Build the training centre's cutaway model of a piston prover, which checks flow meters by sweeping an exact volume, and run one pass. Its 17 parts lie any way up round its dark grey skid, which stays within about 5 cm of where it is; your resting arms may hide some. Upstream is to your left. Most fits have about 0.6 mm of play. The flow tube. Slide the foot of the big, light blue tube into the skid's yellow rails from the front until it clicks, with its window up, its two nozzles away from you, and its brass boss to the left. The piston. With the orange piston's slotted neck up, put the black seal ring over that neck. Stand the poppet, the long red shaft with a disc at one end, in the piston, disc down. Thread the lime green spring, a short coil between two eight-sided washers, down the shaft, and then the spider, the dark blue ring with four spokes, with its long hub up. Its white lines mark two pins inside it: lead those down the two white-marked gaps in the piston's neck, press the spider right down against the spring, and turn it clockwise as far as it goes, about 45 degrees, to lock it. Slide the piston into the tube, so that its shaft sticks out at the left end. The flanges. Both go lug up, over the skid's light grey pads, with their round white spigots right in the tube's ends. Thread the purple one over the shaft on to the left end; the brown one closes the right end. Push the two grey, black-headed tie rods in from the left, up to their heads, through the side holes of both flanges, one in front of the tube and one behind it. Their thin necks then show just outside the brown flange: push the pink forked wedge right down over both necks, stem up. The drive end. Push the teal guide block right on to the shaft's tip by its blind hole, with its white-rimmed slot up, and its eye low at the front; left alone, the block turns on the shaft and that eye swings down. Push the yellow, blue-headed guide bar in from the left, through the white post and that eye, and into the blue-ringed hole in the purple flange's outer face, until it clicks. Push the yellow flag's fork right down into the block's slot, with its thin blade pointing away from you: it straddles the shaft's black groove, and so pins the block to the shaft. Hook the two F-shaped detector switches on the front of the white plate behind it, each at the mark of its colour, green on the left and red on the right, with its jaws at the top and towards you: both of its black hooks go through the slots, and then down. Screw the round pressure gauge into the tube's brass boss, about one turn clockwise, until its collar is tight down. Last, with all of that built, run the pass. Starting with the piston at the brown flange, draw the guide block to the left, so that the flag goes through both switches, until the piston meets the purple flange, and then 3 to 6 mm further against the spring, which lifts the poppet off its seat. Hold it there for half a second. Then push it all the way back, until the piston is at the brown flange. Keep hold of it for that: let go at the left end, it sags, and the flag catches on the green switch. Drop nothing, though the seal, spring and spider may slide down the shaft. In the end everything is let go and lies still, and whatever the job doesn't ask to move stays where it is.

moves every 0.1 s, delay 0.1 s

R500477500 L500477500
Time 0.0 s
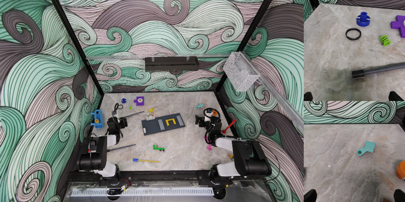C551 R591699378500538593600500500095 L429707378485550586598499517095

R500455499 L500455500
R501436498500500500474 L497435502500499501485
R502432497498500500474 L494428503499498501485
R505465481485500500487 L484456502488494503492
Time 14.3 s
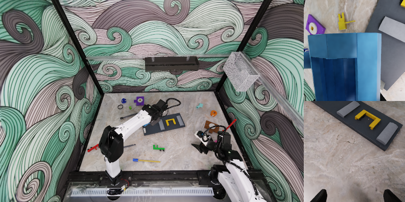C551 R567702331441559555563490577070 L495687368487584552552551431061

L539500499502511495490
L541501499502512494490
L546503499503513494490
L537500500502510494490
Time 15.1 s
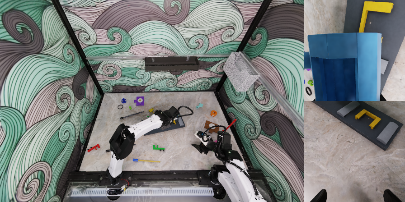C551 R567702331441560555563490577070 L515697366498585553534551421061

L539502499502511494490
L537501499502510493490
L537501500502510493490
L535500500502509493490
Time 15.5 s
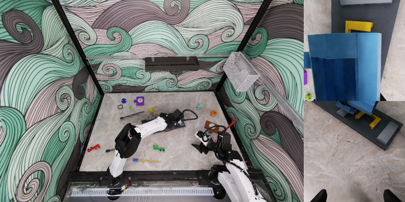C551 R567702331441560555563490577070 L524703365503585553526551418061

L530496500502508493490
L526494501502506493490
L524492502502505493490
L522492503501505493490
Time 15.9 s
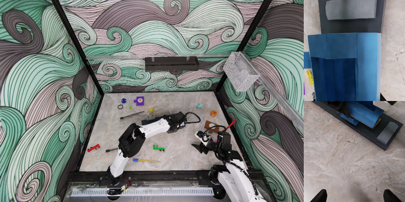C551 R567702331441560555563490577070 L530708364506585553521551416061

L521492502501505493490
L520493500501504493490
L520492500501504493490
L521492500501504493490
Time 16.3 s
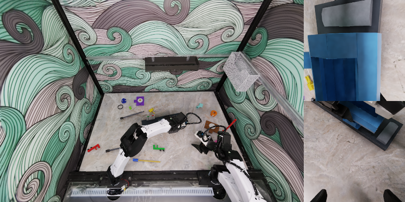C551 R567702331441559555563490577070 L532710364508585553519551416061

L519491501501504493490
L516489501501503493490
L514486502501503493490
L513486501501502493490
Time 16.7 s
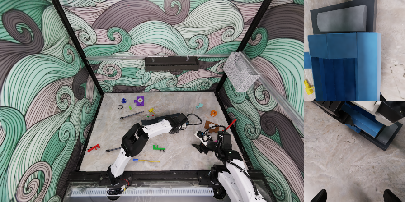C551 R567702331441559555563490577070 L534711364509585552518550415061

L513486501501502494490
L512486501501502494490
L511486501501502494490
L508489501501501495490
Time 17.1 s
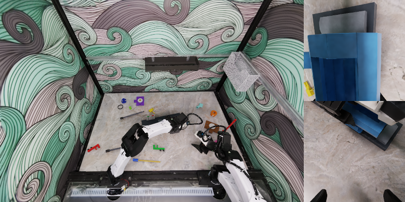C551 R567702331441559555563490577070 L535710364511584552518550415061

L505491500501501497490
L503492500
L502492501
L501492501
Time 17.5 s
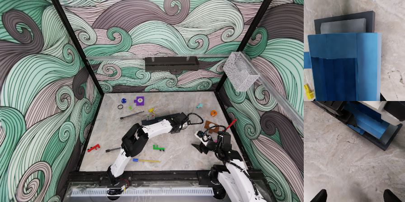C551 R567702331441559555563490577070 L537710364514584552518550415061

L500493501
L500493501
L499496503500500498490
L497498506500501498490
L497501507499502497490
L496504506498503498490
L494509505
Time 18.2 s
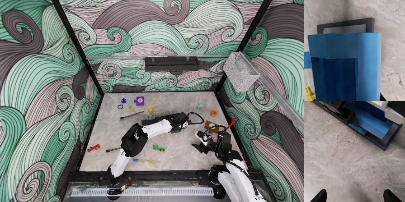C551 R567702331441559555563490577070 L538708364517584552517549415061

L493513503
L494514500
L494514499
L494513499
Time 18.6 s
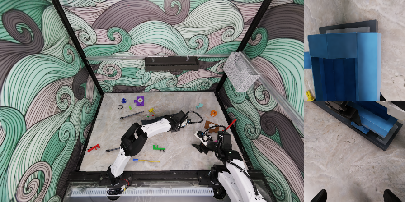C551 R567702331441559555563490577070 L539708366520583552517549415061

L493513499
L493514498
L492514498
L493512499
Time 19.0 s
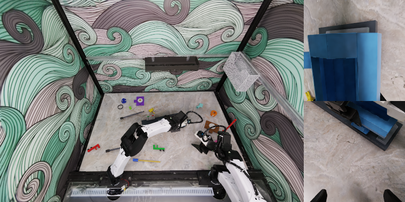C551 R567702331441559555563490577070 L538709366520583552517549414061

L495508500
L498504501
L499504500
L499503499
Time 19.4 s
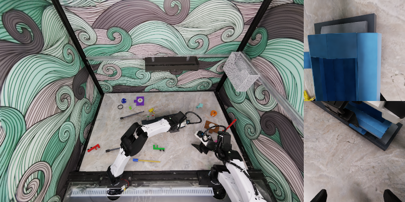C551 R567702331441559555563490577070 L537711366519584551517548414061

L499503499
L499506499
L499508498498501501490
L499509498
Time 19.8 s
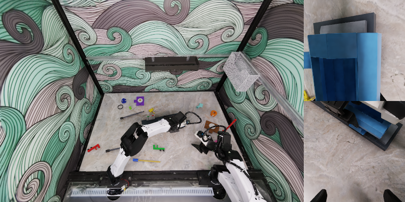C551 R567702331441559555563490577070 L537711365519584551517548414061

L499508499
L499507499
L499506500
L500505500
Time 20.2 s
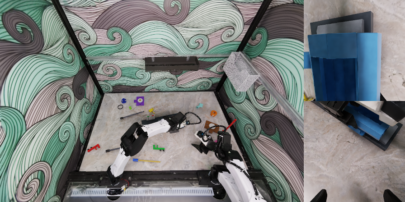C551 R567702331441559555563490577070 L537712365519585550516547413061

L500505500
L500505500
L499505500
L499505500
L498506503
L497506506
L497506508
L498504507
L499504507
L499504508
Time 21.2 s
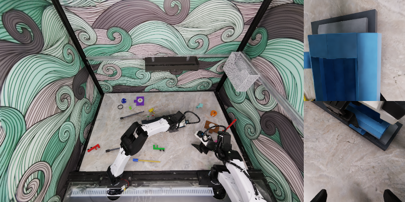C551 R567702331441559555563490577070 L536713367519585549516547413061

L499504508
L499504507
L499504505
L499504504
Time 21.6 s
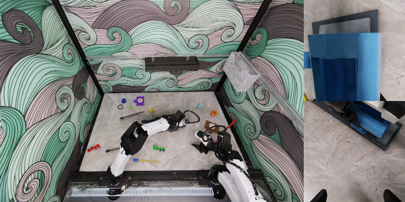C551 R567702331441559555563490577070 L536713368520585549516547413061

L499504504
L499504503
L500504502
L500504501
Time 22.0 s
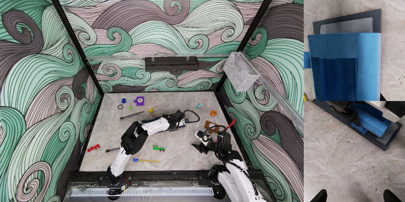C551 R567702331441559555563490577070 L536713368519585549516547413061

L500504501
L500504500
L500504500
L498504507
L496504513
L496504513
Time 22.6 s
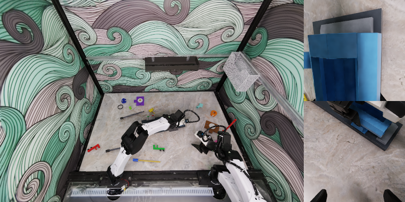C551 R567702331441559555563490577070 L536713369519585549516547413061

L496504514
L496504512
L497504509
L497504509
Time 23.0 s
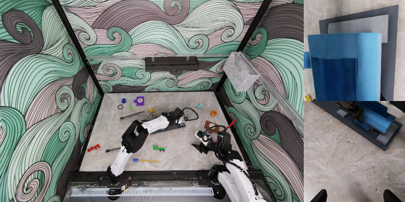C551 R567702331441559555563490577070 L535713373518585550516548413061

L497504508
L497504509
L497504507
L498504507
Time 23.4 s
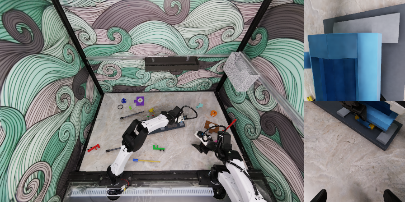C551 R567702331441559555563490577070 L534713376518585550516548414061

L499504506
L499504505
L499504505
L499504505
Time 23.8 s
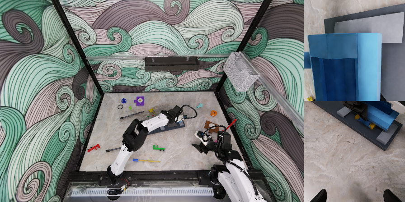C551 R567702331441559555563490577070 L534713377518585549516547413061

L499504505
L499504505
L499504505
L499504505
L499504505
L500504502
L502504500500501500490
L502504499
L502504499500501500526
L502504499500501500526
L501504499500501500523
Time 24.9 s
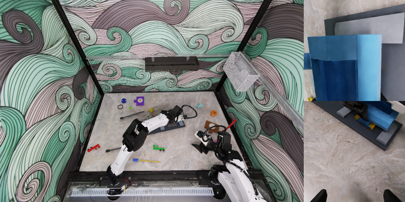C551 R567702331441559555563490577070 L535713377519585550516548414074

L497504495
L496502493498501502500
L496502493498501502500
L496502493498501502500
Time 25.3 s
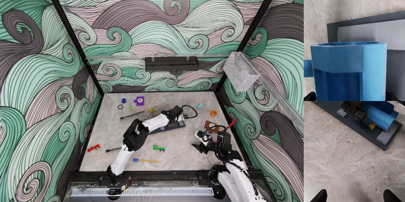C551 R567702331441559555563490577070 L536713378520584551516549414086

L496502493498501502500
L496501494
L498499495
L499497497
L501495498
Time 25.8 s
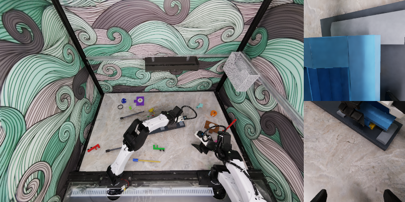C551 R567702331441559555563490577070 L534715377518585549515547413086

L501495498
L502494499
L502494500
L502493500
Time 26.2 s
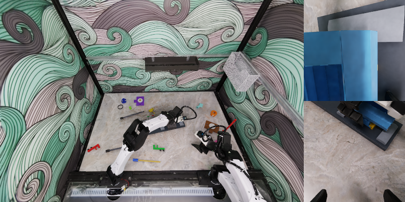C551 R567702331441559555563490577070 L534715377517586549514547413086

L502494500
L502495501
L501498501
hold
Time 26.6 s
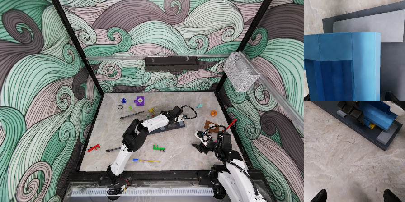C551 R567702331441559555563490577070 L534714377518585550515548413086

hold
R508495511497506502500 L499493495
R516490523495512504500 L497486490
R518488526494514505500 L495483489
R520486532495516506500 L495479486499500500500
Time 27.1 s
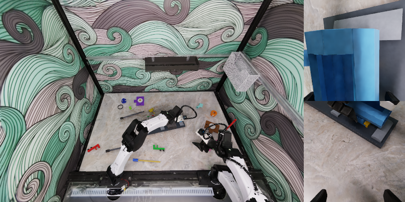C551 R570701335444561556568495573070 L534712376518585550515548413086

R521486534496517506500 L495479484
R519487532496516505500 L494486484
R521488534497517505500 L493488489497496498475
R523490536497518505500 L492490495495493494475
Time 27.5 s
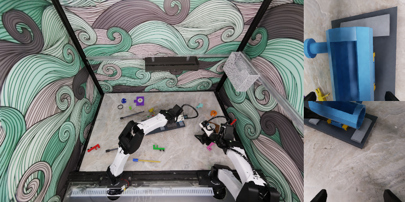C551 R576699345451564560579505560070 L533703372520584550514548413074

R524490536498518504500 L492491498495491492486
R526492538498519503500 L494491498494490489500
R527493538498519502500 L494490501494489487500
R529494538498520502500 L495490502494489486500
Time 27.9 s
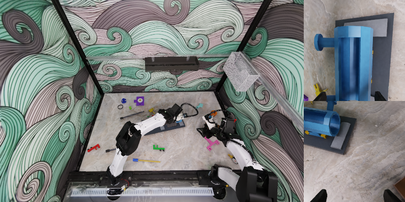C551 R582698354459565564588509547070 L532699370523584549522544413060

R532497538499520501500 L497489503494489485500
R534499537500520500500 L499488503494489484500
R536501537500520500500 L501487504495488483500
R526498527501515499500 L502491504496491487500
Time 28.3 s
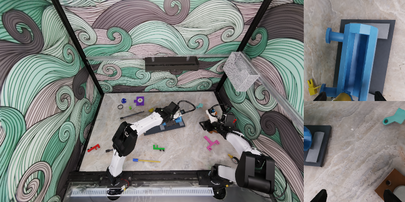C551 R591699365471568567595512530070 L530696370528584547535536414060

R527499526502514499500 L502490505496491486500
R530501526501515498500 L501490505496491486500
R537505531501517497500 L500488505495490484500
R530503524501514497500 L500488506497492486500
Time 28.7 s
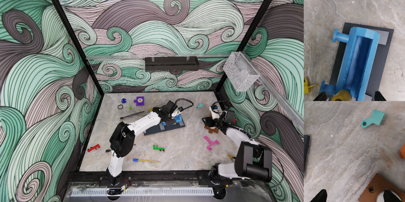C551 R601702374483570569598510514070 L529693370534582545547527416060

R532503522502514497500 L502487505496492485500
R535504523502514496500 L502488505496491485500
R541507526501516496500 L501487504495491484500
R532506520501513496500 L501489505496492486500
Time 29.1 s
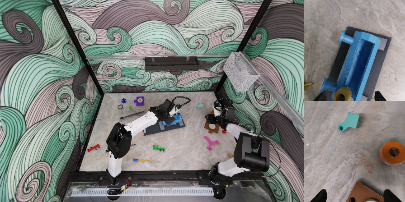C551 R609705379493571570600508503070 L529690370539580545554519418060

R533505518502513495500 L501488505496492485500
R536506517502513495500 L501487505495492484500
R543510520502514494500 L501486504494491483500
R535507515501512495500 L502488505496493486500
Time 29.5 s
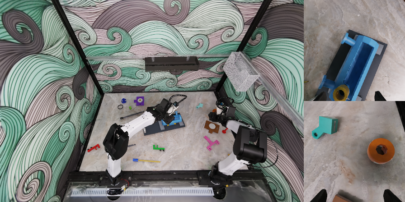C551 R619709384504572569600504491070 L528687370545577544562508422060

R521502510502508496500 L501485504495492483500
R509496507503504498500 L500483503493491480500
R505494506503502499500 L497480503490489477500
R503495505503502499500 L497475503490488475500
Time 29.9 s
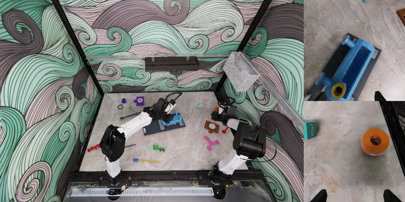C551 R625711387510572568599501484070 L526683370553573543569492428060

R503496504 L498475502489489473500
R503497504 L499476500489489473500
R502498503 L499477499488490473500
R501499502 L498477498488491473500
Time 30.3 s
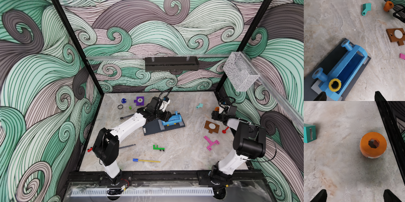C551 R626710387512571569599500483070 L524678369562565543573472438060

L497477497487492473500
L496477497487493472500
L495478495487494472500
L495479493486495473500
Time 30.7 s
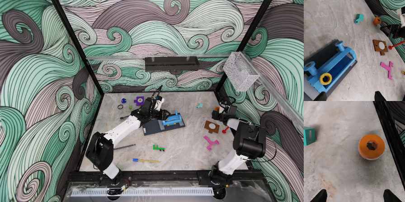C551 R626710388513570570598500482070 L520673366572555541569447450060

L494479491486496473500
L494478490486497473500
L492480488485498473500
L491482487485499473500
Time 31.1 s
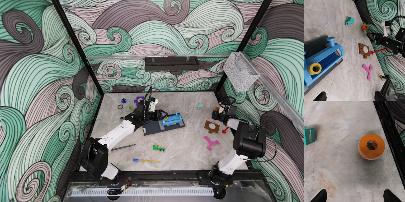C551 R626710388512571570598500482070 L516670362581544538557426464060

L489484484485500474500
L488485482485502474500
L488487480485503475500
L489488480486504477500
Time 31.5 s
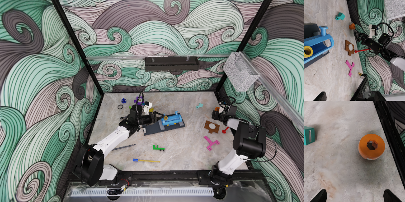C551 R626710388512571570598500482070 L511669355590529534536409482060

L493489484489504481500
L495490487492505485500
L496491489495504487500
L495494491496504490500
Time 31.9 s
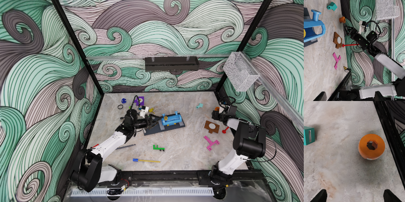C551 R626710388512571570598500482070 L508669350594520529523403492060

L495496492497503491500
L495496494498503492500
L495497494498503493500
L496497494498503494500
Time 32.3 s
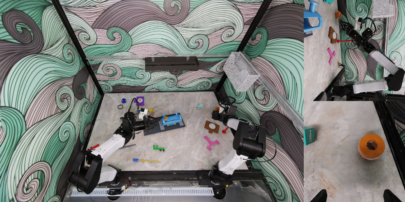C551 R626710388512571570598500482070 L507669347595515526517401497060

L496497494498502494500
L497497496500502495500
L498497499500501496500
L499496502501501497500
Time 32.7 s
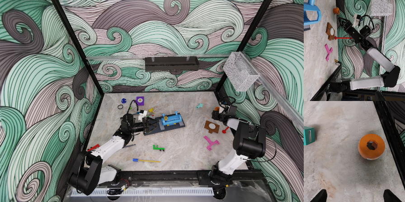C551 R626710388512571570598500482070 L506669345596513524513401501060

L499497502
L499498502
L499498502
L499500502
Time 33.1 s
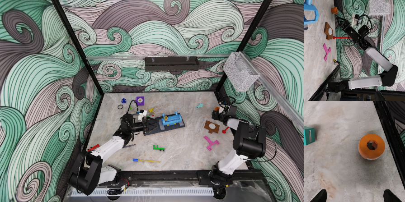C551 R626710388512571570598500482070 L505668345597511524511401500060

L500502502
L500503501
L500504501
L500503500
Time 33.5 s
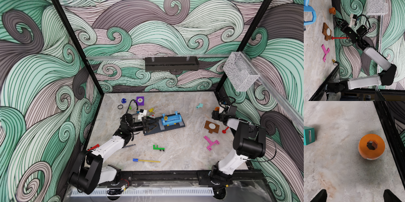C551 R626710388512571570598500482070 L505668345597510523510401499060

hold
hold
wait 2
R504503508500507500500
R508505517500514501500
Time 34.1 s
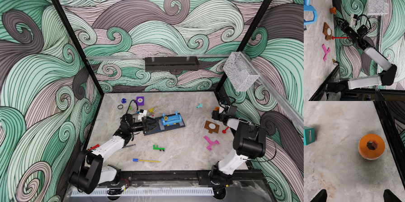C551 R626710388513571569598500482070 L505668345597510523510401499060

R514505524501521501500
R517501527503524500500
R520499525504527500500
R523499524504529500500
